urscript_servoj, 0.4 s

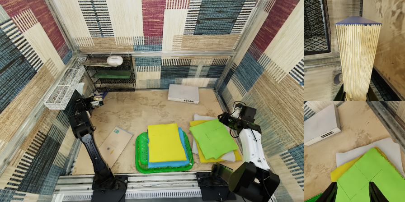R joints -27 64 52 -36 -19 11, 303 -400 186, 69 0 -72, -38 -86 -35, 50. L joints 29 147 100 29 31 98, 618 553 52, 96 -4 -28, -28 -1 -96, 26. Camera -112 60 890, 63 -1 -77, -3 -100 -1
servoj([-0.4796, 1.1241, 0.9018, -0.6274, -0.3355, 0.1852]) # right
rq_move(116) # right
servoj([0.5131, 2.5681, 1.7539, 0.5064, 0.5330, 1.7034]) # left
rq_move(184) # left

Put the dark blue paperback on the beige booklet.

rq_move(113) # right
servoj([0.5117, 2.5490, 1.7319, 0.5230, 0.5171, 1.7020]) # left
rq_move(255) # left
